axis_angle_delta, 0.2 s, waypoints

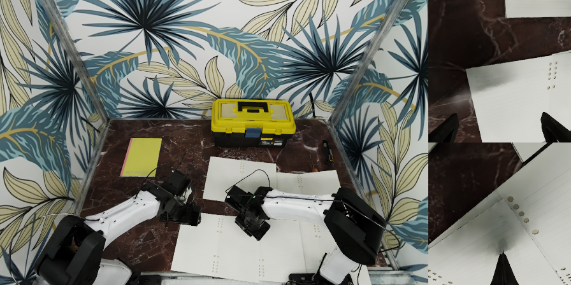R 169 -91 26, -1 0 -100, -69 -72 1, 0. L 204 131 61, 9 -30 -95, -23 -93 27, 94. Camera -116 48 897, 62 -2 -78, -1 -100 1

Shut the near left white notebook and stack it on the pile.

right position: 0.0 0.3 -1.3; rotation: 0.32 -0.42 0.85 0.8
left position: -1.5 0.7 -1.9; rotation: 0.68 0.65 -0.32 12.1; gripper: 9.5
